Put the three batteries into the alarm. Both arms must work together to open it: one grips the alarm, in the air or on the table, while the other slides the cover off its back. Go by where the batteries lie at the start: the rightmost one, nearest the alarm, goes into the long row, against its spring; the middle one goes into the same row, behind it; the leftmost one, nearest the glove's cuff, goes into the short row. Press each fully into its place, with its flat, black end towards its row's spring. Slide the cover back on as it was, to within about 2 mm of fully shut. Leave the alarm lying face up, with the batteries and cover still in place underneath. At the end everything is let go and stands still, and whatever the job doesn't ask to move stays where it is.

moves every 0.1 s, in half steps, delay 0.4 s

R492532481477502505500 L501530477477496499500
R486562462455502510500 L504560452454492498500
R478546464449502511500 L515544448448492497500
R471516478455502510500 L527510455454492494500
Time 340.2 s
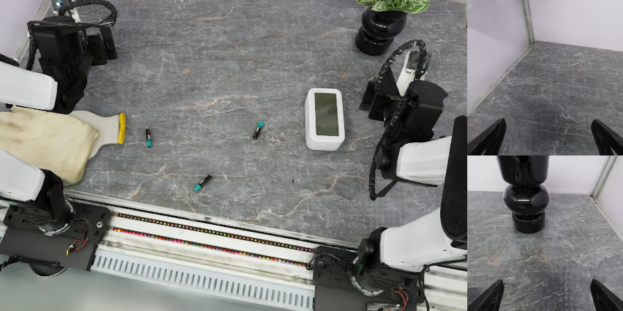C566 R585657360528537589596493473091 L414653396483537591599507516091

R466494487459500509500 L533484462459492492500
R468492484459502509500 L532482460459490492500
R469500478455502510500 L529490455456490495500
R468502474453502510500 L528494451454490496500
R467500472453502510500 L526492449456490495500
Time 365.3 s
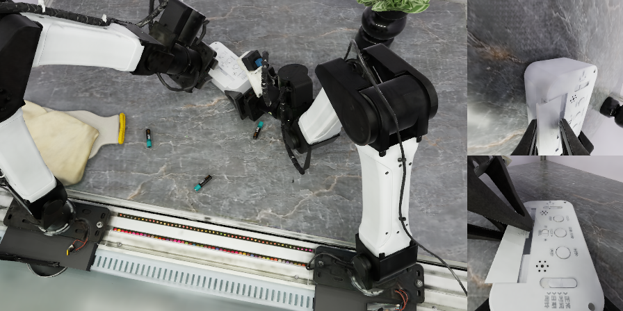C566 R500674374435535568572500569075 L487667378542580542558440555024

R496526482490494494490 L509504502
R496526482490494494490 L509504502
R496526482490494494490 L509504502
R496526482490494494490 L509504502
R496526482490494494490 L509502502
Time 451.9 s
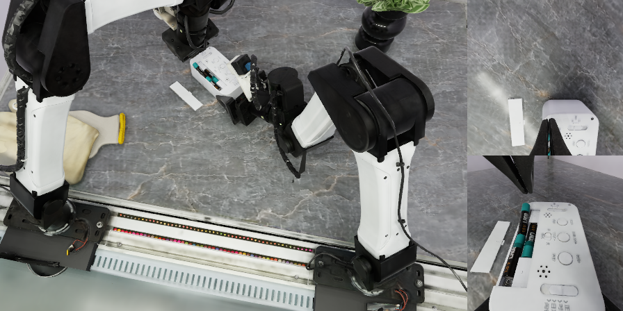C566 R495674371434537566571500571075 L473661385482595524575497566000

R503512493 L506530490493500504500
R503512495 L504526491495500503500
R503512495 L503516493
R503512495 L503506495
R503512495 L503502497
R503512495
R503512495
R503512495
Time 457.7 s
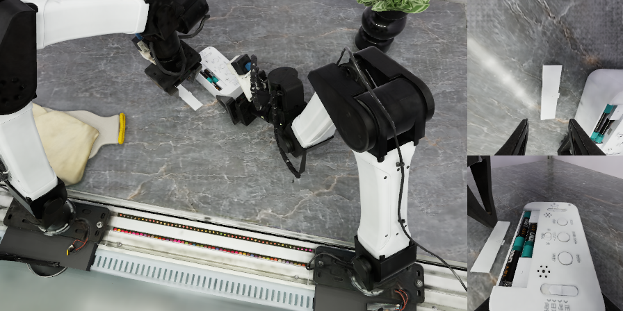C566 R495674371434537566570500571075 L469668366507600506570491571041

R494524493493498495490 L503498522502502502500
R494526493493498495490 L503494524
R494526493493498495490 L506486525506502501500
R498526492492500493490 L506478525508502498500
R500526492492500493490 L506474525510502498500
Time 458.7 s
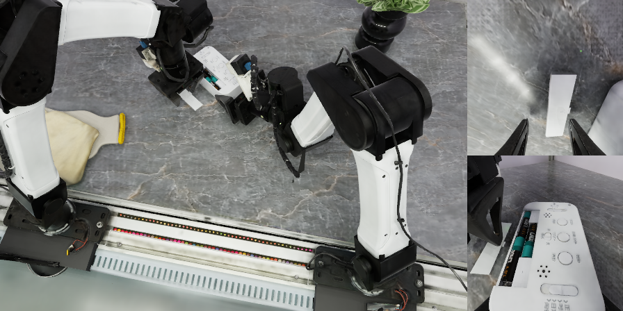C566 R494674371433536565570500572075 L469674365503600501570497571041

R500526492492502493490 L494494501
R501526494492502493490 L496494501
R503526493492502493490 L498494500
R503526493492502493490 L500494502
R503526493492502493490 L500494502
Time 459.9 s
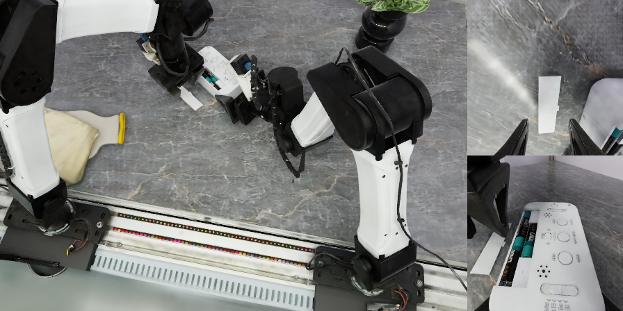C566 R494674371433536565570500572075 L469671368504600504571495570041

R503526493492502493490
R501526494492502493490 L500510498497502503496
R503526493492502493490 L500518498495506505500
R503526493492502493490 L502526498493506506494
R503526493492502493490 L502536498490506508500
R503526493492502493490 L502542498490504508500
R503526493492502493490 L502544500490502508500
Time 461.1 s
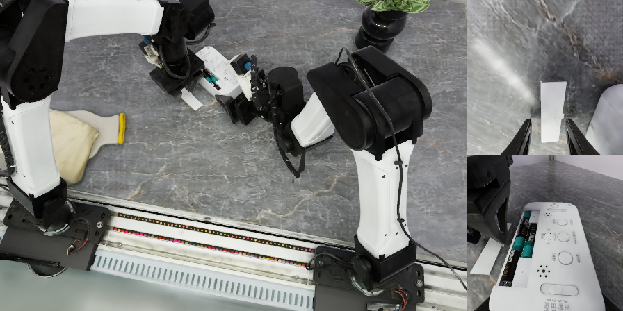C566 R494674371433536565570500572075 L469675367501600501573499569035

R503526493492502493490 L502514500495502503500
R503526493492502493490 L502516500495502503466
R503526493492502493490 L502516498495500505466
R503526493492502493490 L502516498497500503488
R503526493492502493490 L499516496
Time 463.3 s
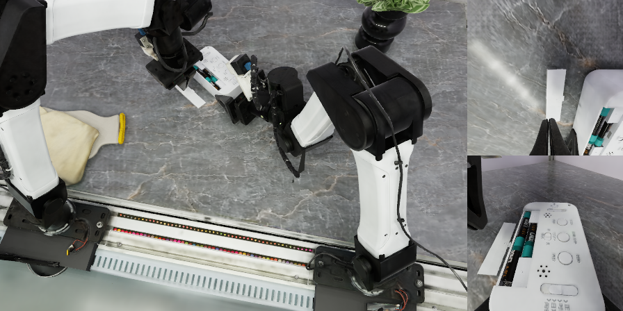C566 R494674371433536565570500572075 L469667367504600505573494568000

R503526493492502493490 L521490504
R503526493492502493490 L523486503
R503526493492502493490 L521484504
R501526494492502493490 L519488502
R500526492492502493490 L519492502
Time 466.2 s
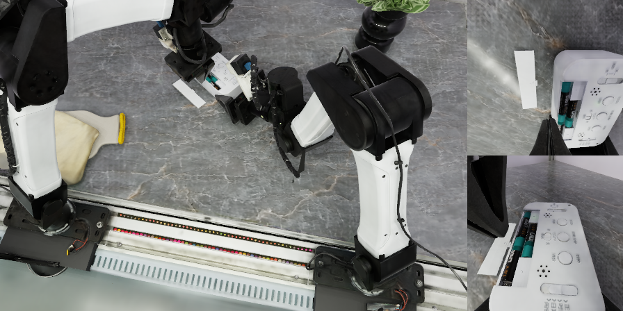C566 R494674371433536565570500572075 L480664370507600505573491568005

R501526494492502493490 L449514493
R501526494492502493490 L468522505502500502500
R503526493492502493490 L481534506501500504500
R503526493492502493490 L477546499497500507500
R503526493492502493490 L475546497495500507500
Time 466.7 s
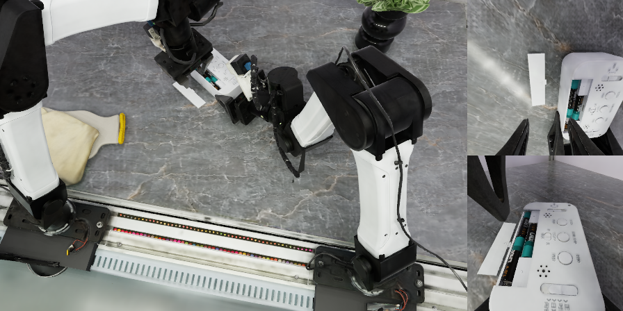C566 R494674371433536565570500572075 L476661368508599508573489567040

R503526493492502493490 L477542499495500507500
R503526493492502493490 L482534502495500507500
R503526493492502493490 L484536501495500507500
R500526492492502493490 L486542501493500508500
R503526493492502493490 L486546501492500510500
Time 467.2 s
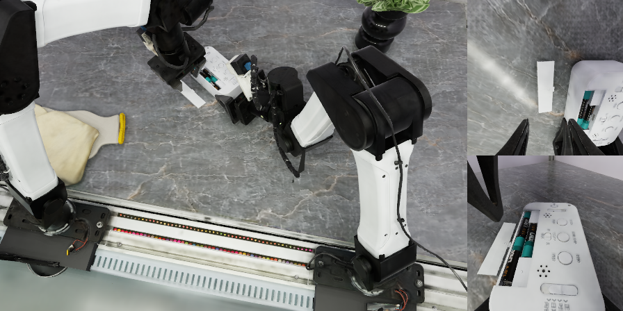C566 R494674371433536565570500572075 L472664368508599508573488568040

R503526493492502493490 L486552501490500510500
R503526493492502493490 L488548501492500510500
R503526493492502493490 L488538503493500508500
R503526493492502493490 L490530502497500505500
R503526493492502493490 L491528504497500505500
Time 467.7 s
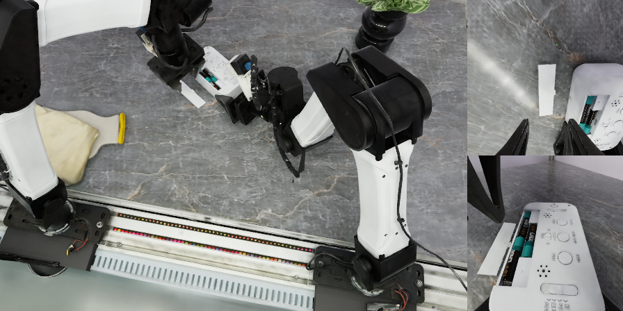C566 R494674371433536565570500572075 L471665368508599507573489568040

R500526492492502493490 L490528502497500505500
R503526493492502493490 L488528503495500507500
R503526493492502493490 L490526500495500507500
R503526493492502493490 L492520500497500505500
R503526493492502493490 L494508499
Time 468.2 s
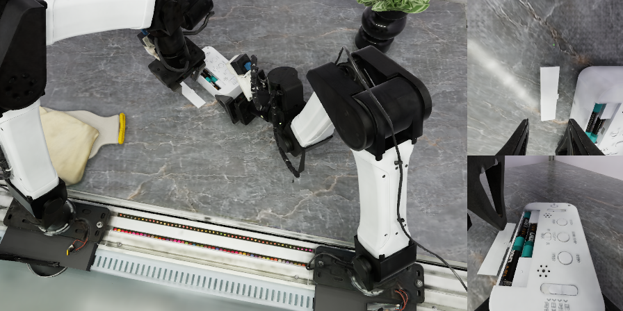C566 R494674371433536565570500572075 L471667368507600506573491568040

R503526493492502493490 L496502501
R503526493492502493490 L496502499
R500526492492502493490
R502526491492502493490
R503526493492502493490
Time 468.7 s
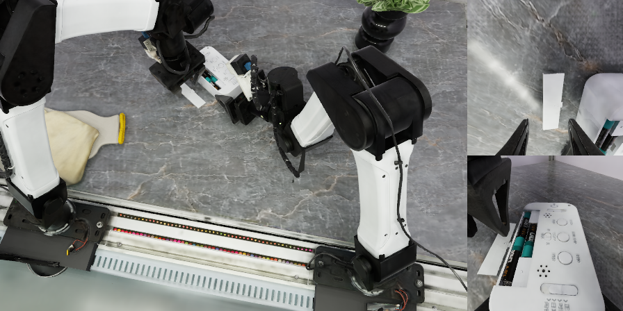C566 R494674371433536565570500572075 L470671368505600504573494568040

R503526493492502493490
R503526493492502493490
R503526493492502493490 L503504503498500500500
R503526493492502493490 L506510507498500502500
R503526493492502493490 L510516508497502503493
R502526491492502493490 L513520512495502505493
R503526493492502493490 L513512512
R503526493492502493490 L510504508
R503526493492502493490 L507498503
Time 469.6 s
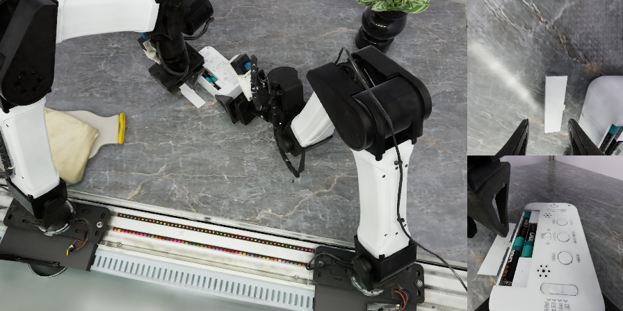C566 R494674371433536565570500572075 L470672368503600504573495568039

R500526492492502493490 L506498501
R500526492492502493490 L507498503
R503526493492502493490 L507498503
R503526493492502493490 L504504501
R503526493492502493490 L501512496495500503500
R503526493492502493490 L501518494495500503500
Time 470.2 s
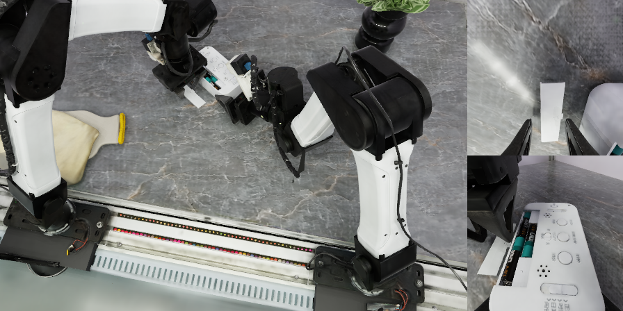C566 R494674371433536565570500572075 L471674369502600502573497568034

R503526493492502493490 L501522496493500504500
R503526493492502493490 L502520498495500503500
R503526493492502493490 L504518499495500503500
R503526493492502493490 L503512497
R500526492492502493490 L502510498
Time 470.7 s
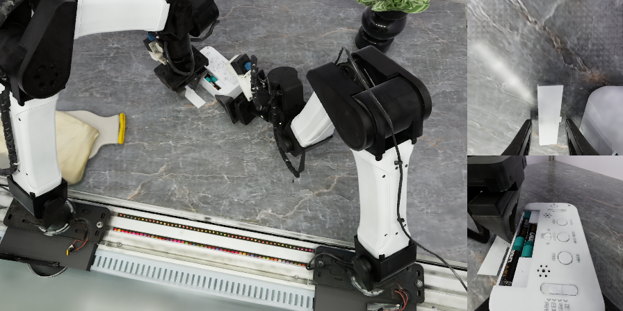C566 R494674371433536565570500572075 L471676370501600501573499568034

R500526492492502493490 L501510496
R503526493492502493490 L501510496
R503526493492502493490 L501510496498500500467
R503526493492502493490 L501512496498500500467
R503526493492502493490 L501510494498500500479
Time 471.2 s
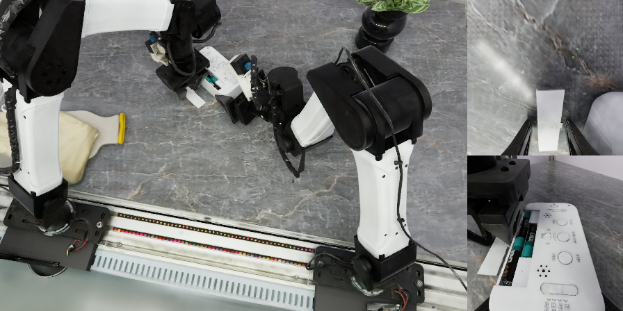C566 R494674371433536565570500572075 L471677370499600499573501568034

R503526493492502493490 L499510494498500500479
R503524493492502493490 L499510496498500500479
R503526493492502493490 L499510496
R503526493492502493490 L499510496
R500526492492502493490 L499510496
R500526492492502493490 L499510496
R503526493492502493490 L500490498503500497490
R503526493492502493490 L502472500508500492490
R503526493492502493490 L494440491512498489490
R503526493492502493490 L488406482514496487490
R503526493492502493490 L513396485514498487490
R503526493492502493490 L544392497513500485490
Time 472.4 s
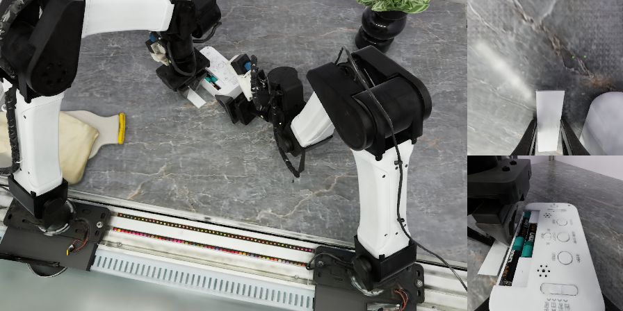C566 R494674371433536565570500572075 L471677370500600499573501568022

R503526493492502493490 L552422505510502488490
R503526493492502493490 L545446509506500490490
R502526491492502493490 L526468507503498495490
R500526492492502493490 L518480506
R502526491492502493490 L518478508
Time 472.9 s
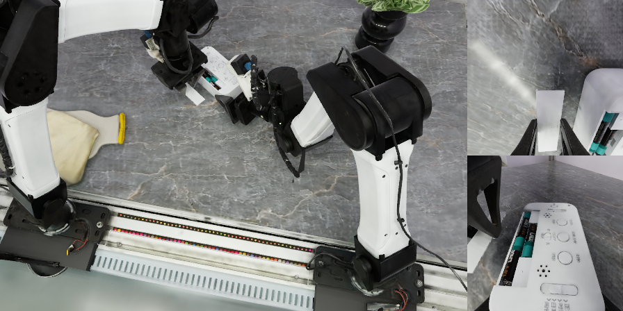C566 R494674371433536565570500572075 L473668368504600504574495567022

R503526493492502493490 L517470511503498495490
R503526493492502493490 L517468513505498493490
R503526493492502493490 L517472513503498493490
R503526493492502493490 L514472509503498495490
R503526493492502493490 L514472507503498495490
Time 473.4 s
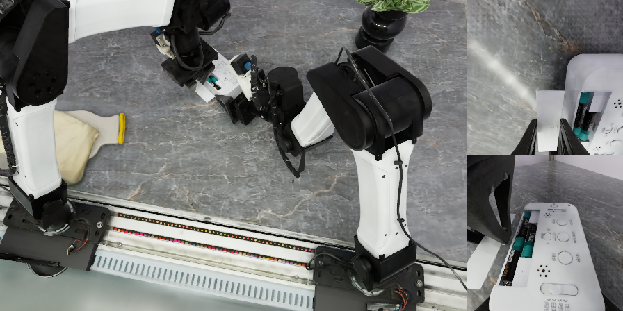C566 R494674371433536565570500572075 L477668368504600504574495567022

R503526493492502493490 L510468506505498493490
R503526493492502493490 L510466506505498493490
R503526493492502493490 L510466506505498493490
R502526491492502493490 L511466506505500493490
R503526493492502493490 L510468506505500493490
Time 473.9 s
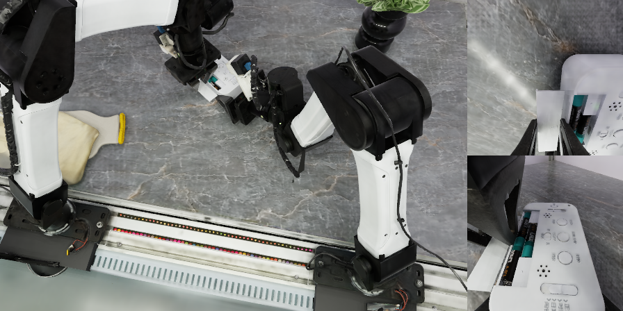C566 R494674371433536565570500572075 L478669369504600503574495567022

R502526491492502493490 L510470506505500493490
R503526493492502493490 L508474507505500495490
R503526493492502493490 L508478507505500495490
R503526493492502493490 L505482505505500495490
R502526491492502493490 L502494502
R502526491492502493490 L500502498
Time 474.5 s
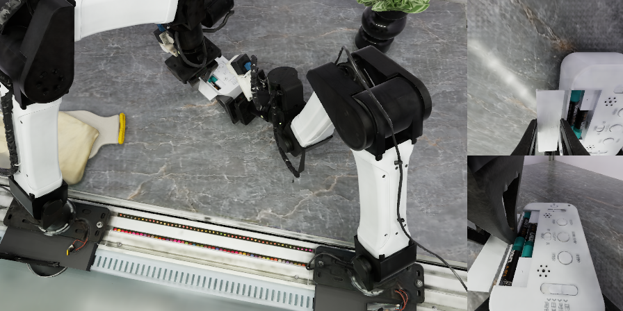C566 R494674371433536565570500572075 L479667369504600503574495567022

R503526493492502493490 L498508498
R503526493492502493490 L497510497
R503526493492502493490 L497508497
R503526493492502493490 L495510497
R503526493492502493490 L495510495
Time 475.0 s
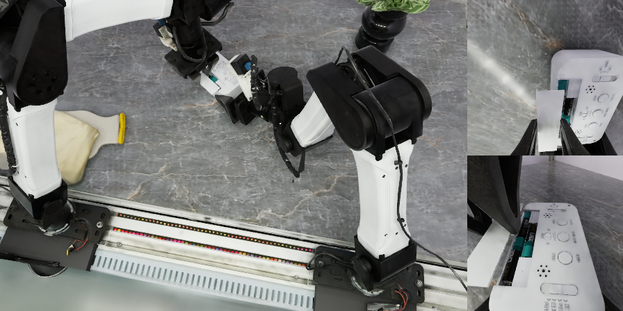C566 R494674371433536565570500572075 L480663371507600506574490567022

R502526491492502493490 L495508495
R502526491492502493490 L497506497
R503526493492502493490
R503526493492502493490
R503526493492502493490 L498504502500500502490
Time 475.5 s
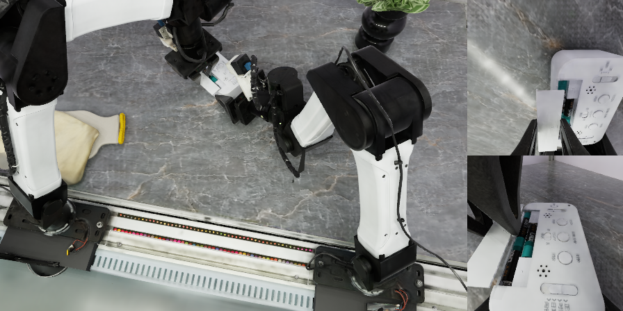C566 R494674371433536565570500572075 L480664370507600506574491567022

R502526491492502493490 L499506504503500503490
R502526491492502493490 L499510506503500505490
R503526493492502493490 L500512508506500507490
R503526493492502493490 L498512509504500507490
R503526493492502493490 L495510507503500505490
R503526493492502493490 L493510508
R503526493492502493490 L495510507
R502526491492502493490 L495510507
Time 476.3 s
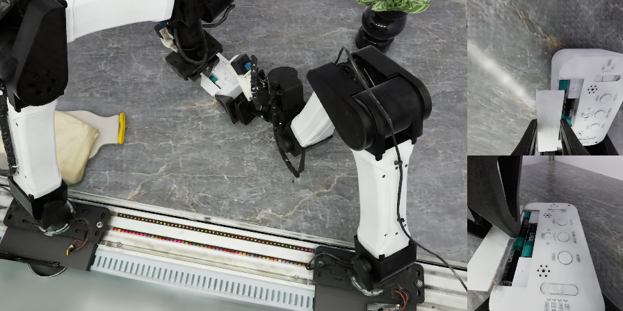C566 R494674371433536565570500572075 L480664370507600507574490567022

R502526491492502493490 L495510505
R503526493492502493490 L497510505
R503526493492502493490 L498506502
R503526493492502493490
R502526491492502493490
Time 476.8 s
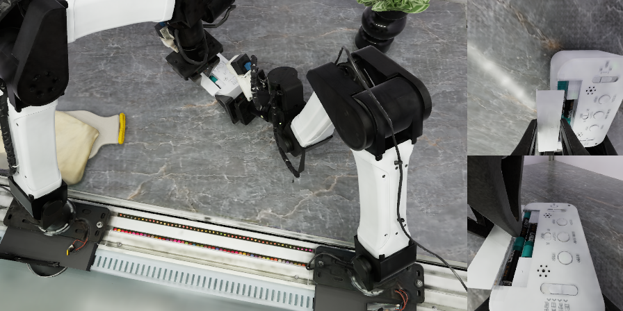C566 R494674371433536565570500572075 L480664371506600508574490566022

R503526493492502493490
R503526493492502493490
R503526493492502493490
R502526491492502493490 L503500505
R502526491492502493490 L504498509
R503526493492502493490 L507500513
R503526493492502493490 L511500512
R503526493492502493490 L510502510
R503526493492502493490 L508504510
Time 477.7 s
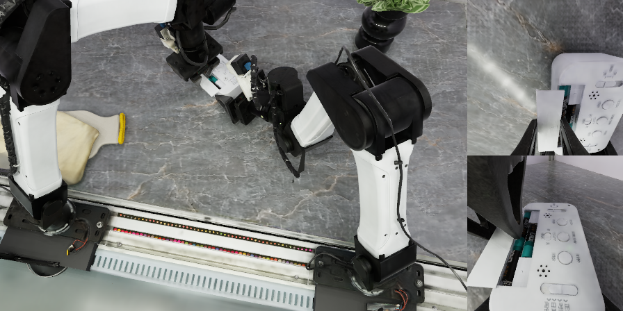C566 R494674371433536565570500572075 L480666371505600508574491567022

R503526493492502493490 L510504510
R502526491492502493490 L511504512
R502526491492502493490 L511506512
R502526491492502493490 L514506515
R503526493492502493490 L516506515
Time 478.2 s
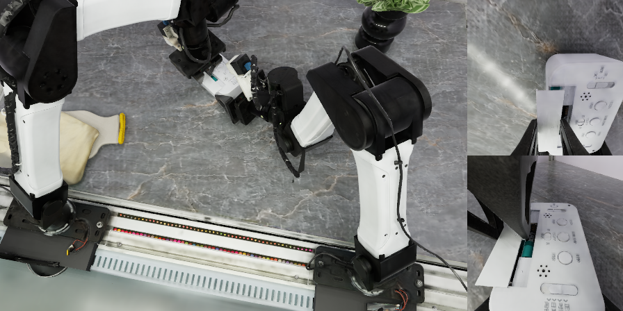C566 R494674371433536565570500572075 L481666372504600507574492566022

R503526493492502493490 L520506516
R503526493492502493490 L520504518
R503526493492502493490 L519502520505500497490
R503526493492502493490 L517504521505500495490
R503526493492502493490 L517504521507500494490
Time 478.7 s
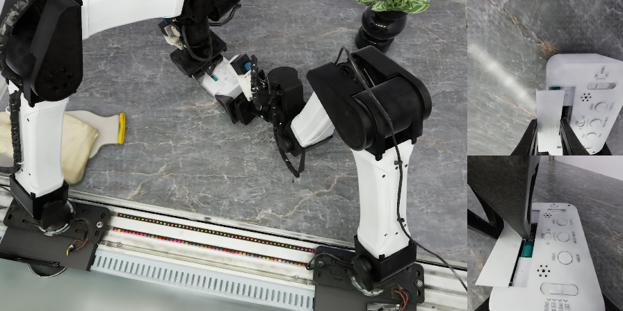C566 R494674371433536565570500572075 L481666372502600505574495567022

R502526491492502493490 L517504521507500494490
R502526491492502493490 L518504519507500494490
R503526493492502493490 L518504519507500494490
R503526493492502493490 L516504519507500494490
R503526493492502493490 L516504519507500494490
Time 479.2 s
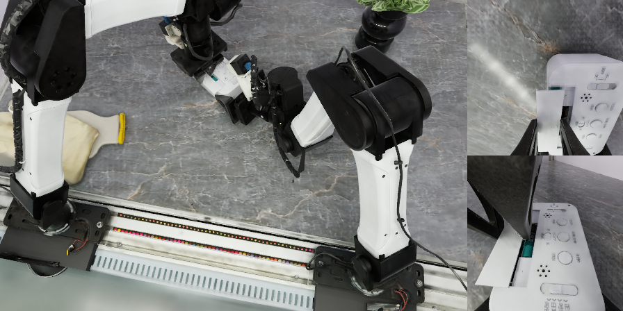C566 R494674371433536565570500572075 L481666372501600504574496567022

R502526491492500493490 L514504517507500494490
R500526492492500493490 L514504515507500494490
R500526490492500493490 L514504515505500495490
R500526490492500493490 L511504512505500497490
R497526488492500493490 L511502512505500497490
R497526488492498493490 L508502510
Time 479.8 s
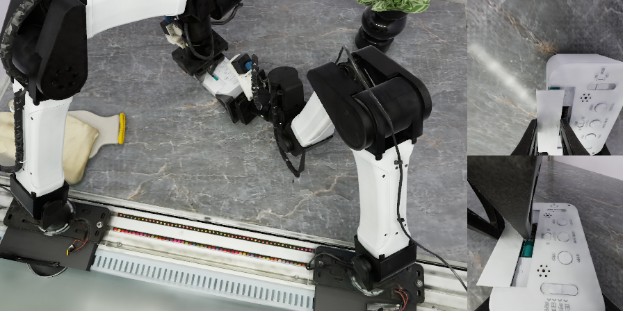C566 R495674372433536565570501571075 L482666373502600504574496567022

R497526488492498493490 L506502511
R497526488492498493490 L506502511
R497526486492498493490 L506502509
R495526487492498493490 L506502507
R495526487492498493490 L506502507
R495526487492498493490 L504502507
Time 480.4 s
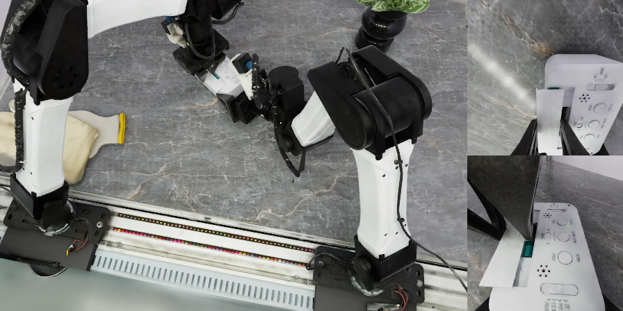C566 R495674372434536566571500571075 L483666374503600506574494567022

R495526485492498493490 L504502507
R495526485492498493490 L504502507
R495526487492498493490 L506502507
R495524487492498493490 L505502505
R495526485492498493490 L506500507
R495526485492498493490 L504502507
R495526485492498493490 L504500507
R495526485492498493490 L500500502
R495526485492498493490 L498498498503504497490
R495526485492498493490 L494500501
R495526485492498493490 L493500506
R495524485492498493490 L497500505
R495526485492498493490 L499502504
R495526485492496493490 L501502506
R495526485492496493490 L504502507
R495526485492496493490 L508502510
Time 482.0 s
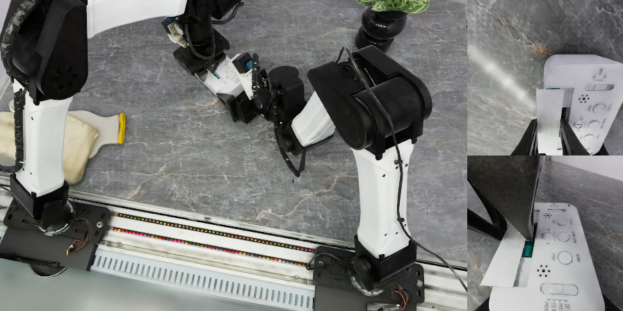C566 R495674372434536566571500570075 L483666374503600507575493566022

R495526485492496493490 L513502514
R492526483492496493490 L515502513
R492526483492496493490 L517500513
R490526482492494493490 L514500509
R489526480492494493490 L511498506
R489526480492494493490 L506498501
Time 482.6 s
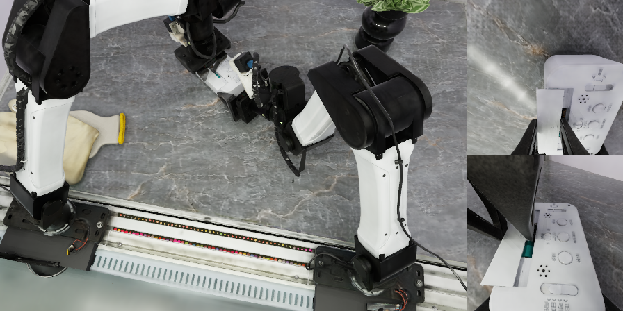C566 R496674373435536567572500569075 L483666375503600506576493564022

R489526480492494493490 L506498501
R489526480492494493490 L504498501
R489524480492494493490 L506498501
R489526480492494493490 L506498501
R489526480492494493490 L506498501
R489524480492494493490 L504498501
R489526480492494493490 L504498501
R489526480492494493490 L504498501
R489526480492494493490 L506498501
R489526480492494493490 L506498501
R489526480492494493490 L504498501
R489526480492494493490 L504498501
R489526480492494493490 L507498505
R489526480492494493490 L510498508500502498490
R489526480492494493490 L510498508499502496507
R489526480492494493490 L508498508503502493500
R488526480492492493490 L508498507506502490509
R489526478492492493490 L510498506508502488500
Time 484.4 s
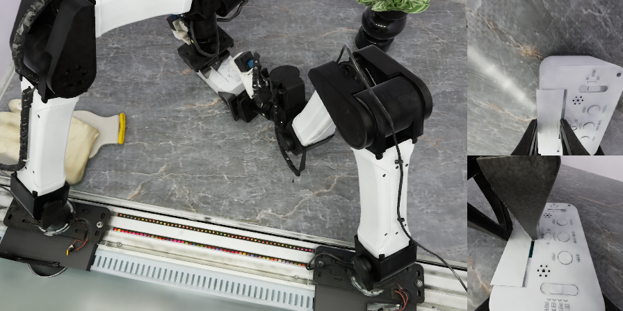C566 R496674373436536568573500569075 L485666377503600507576494564022

R489526478492492493490 L510500508513502483500
R487526478492492493490 L510500508514502481500
R487526478492492493490 L510500508516502478500
R489526478492492493490 L510500508515502476500
R489526478492492493490 L510498508515502476500
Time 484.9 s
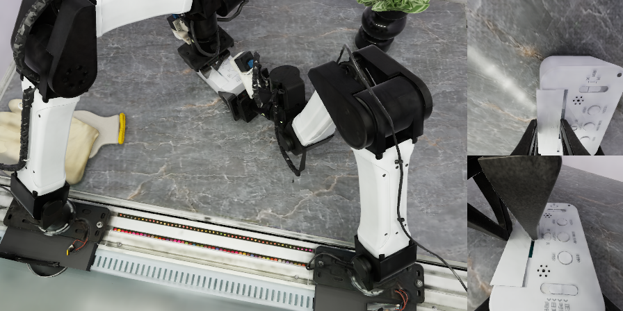C566 R496674373436536568573500569075 L485666377503600508576493564023

R487526478492492493490 L510498508515502476500
R487524478492492493490 L510500508513502477500
R487524478492492493490 L510500508513502477500
R487526478492492493490 L510500508514502479500
R489526478492492493490 L510500508512504479500
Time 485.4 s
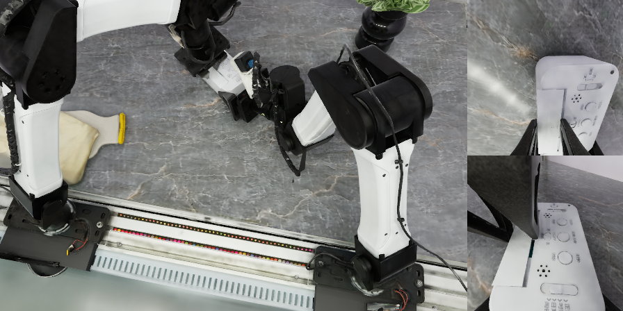C566 R496674373436536568573500569075 L485666377512598516575480563023

R489526478492494493490 L510498508509504484500
R487526478492494493490 L510498508507504486500
R487526478492492493490 L510498506504502489500
R487526476492492493490 L507498505504502491500
R487526476492492493490 L507498505502502491500
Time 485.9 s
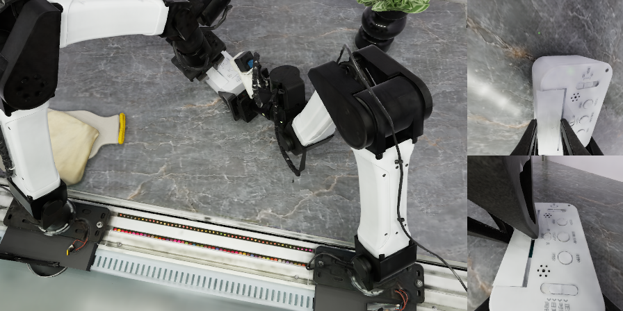C566 R496674373436536568573500569075 L485667377520595523573470561023

R487526476492492493490 L507498505502502491500
R487526476492492493490 L507498505502502491500
R487526476492490493490 L507498503502502491500
R487526476492490493490 L507498503502502491500
R487526476492492493490 L507498505502502491500
R487526476492490493490 L507498505502502491500
R487526476492490493490 L507498503502502491500
R487526476492492493490 L507498503502502491500
R487526476492490493490 L508496507502504491514
R487526476492490493490 L510496508502506491500
R487526476490490494490 L508496507500506492496
R487526476490492494490 L502498502499506496490
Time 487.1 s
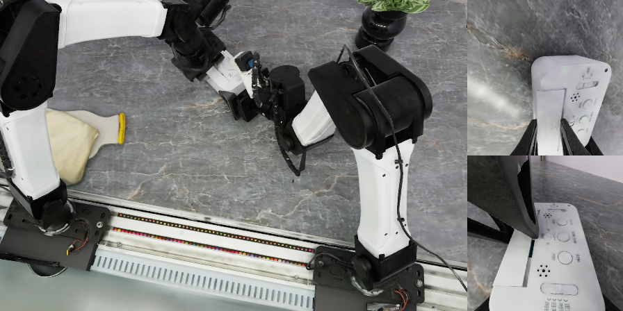C566 R497674374437536569573500568075 L485667377522595524573468561023

R486526474491492496490 L507494505499506494500
R484526475492490493490 L510494506501504494500
R484526475492490493490 L512494508501504496500
R484526475492490493490 L514492509501504496500
R484526475492490493490 L514494509501504494500
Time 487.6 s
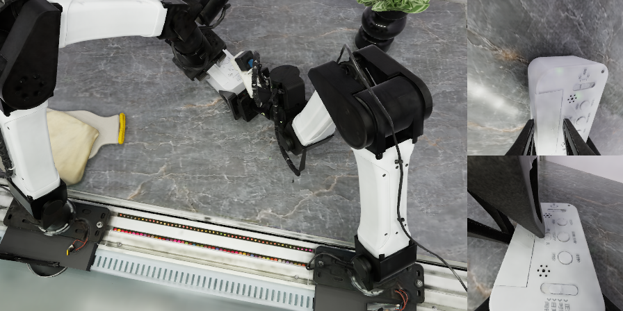C566 R497674374437536569574500568075 L486667378524594525572466560029

R484526475492488493490 L512494508501504494500
R484524473492488493490 L512494508501504494500
R484524473492488493490 L512494508501504494500
R484524473492488493490 L507490503503504493500
R484524473492488493490 L502490500503504493500
R484524473492488493490 L489482488501502494500
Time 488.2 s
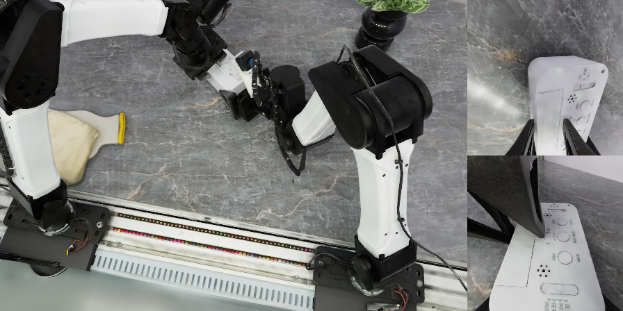C566 R497674374437536569574500567075 L486667378523594524573467560029

R484526473492488493490 L479474478499502496500
R482524473492488493490 L465468463491502504500
R484524473492488493490 L452462447481502514500
R484526473490488494490 L454456447469502525500
R484526473489490496490 L458450448459504536500
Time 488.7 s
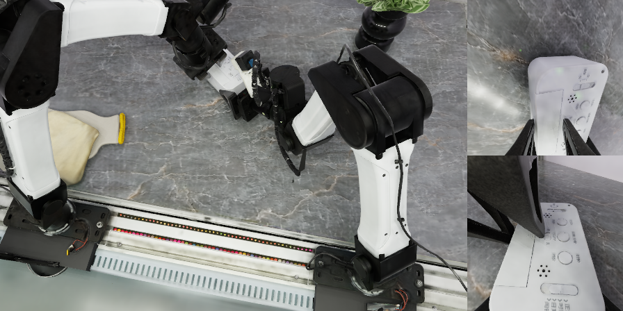C566 R497674374437536569574500567075 L486667378524594525573466559028

R486526474489492496490 L474452465459504536500
R486526474487492497490 L471480459455504538500
R486526474487492499490 L459498445455504538500
R486528474487492499490 L457496444464502532500
R486528474487492499490 L460488447471502525500
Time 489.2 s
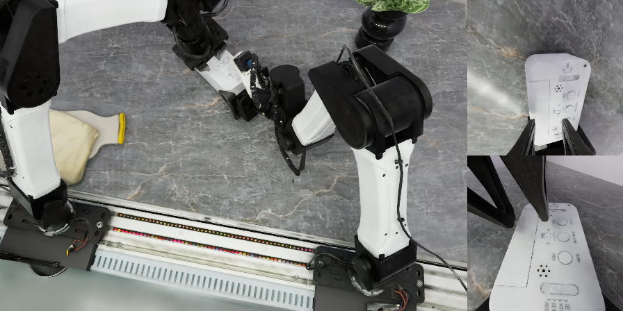C566 R497674374437535569573497568075 L487660380520596521574471561027

R486528474487492499490 L466482454478502519500
R486526474487492499490 L471482459481502516500
R486528474487492499490 L473486461481502516500
R486526474487492499490 L473488463481502516500
R486528474487492499490 L474488465483502514500
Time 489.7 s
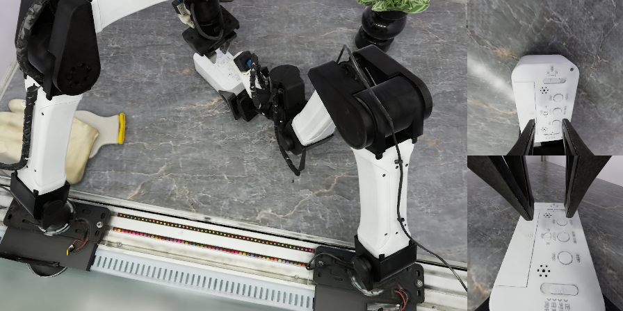C566 R497674374437535569573497568075 L490659383510599511576485563027

R486528474487492499490 L469488460483502514500
R486528474487492499490 L464488457483502514500
R486528474487492499490 L464486457483502514500
R486526474487492499490 L464488457483502514500
R486528474487492499490 L466488458483502514500
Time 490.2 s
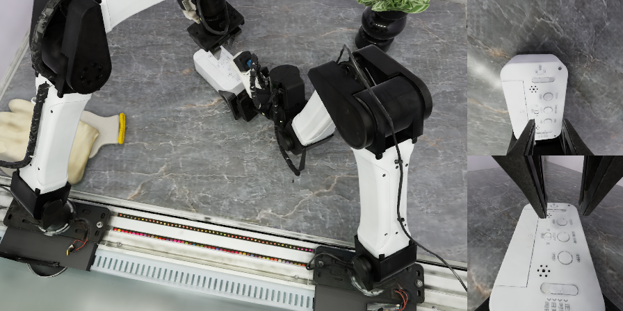C566 R497674374437535569573497568075 L492659384510599510577486562027

R486528474487492499490 L464488459483502514500
R486528474487492499490 L467488460485502514500
R486528474487492499490 L472492463486502511500
R486528474487494499490 L475492471490500508500
R486528474487492499490 L483492477491500506500
